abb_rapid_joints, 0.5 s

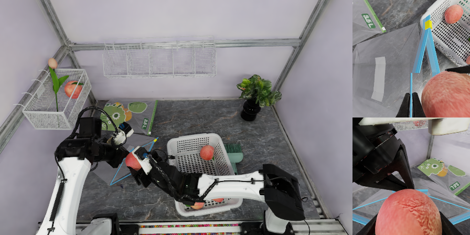R joints 75 104 70 18 23 6, 203 197 232, 62 75 -25, 77 -64 1, 71. L joints 3 62 66 -69 24 35, 237 245 231, 40 -40 -82, -63 -77 7, 2. Camera -125 53 875, 64 -1 -77, -2 -100 -1
T_ROB_R: MoveAbsJ [75.5,103.6,69.6,18.1,23.2,6.1], vmax, fine, tool0;
T_ROB_R: g_MoveTo 71.2;
T_ROB_L: MoveAbsJ [2.6,62.0,66.3,-68.9,23.8,35.1], vmax, fine, tool0;
T_ROB_L: g_MoveTo 1.6;

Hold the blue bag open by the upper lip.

T_ROB_R: MoveAbsJ [73.3,112.9,68.7,28.0,20.4,5.8], vmax, fine, tool0;
T_ROB_R: g_MoveTo 44.8;
T_ROB_L: MoveAbsJ [2.9,61.9,66.2,-68.9,23.7,35.0], vmax, fine, tool0;
T_ROB_L: g_MoveTo 0.0;
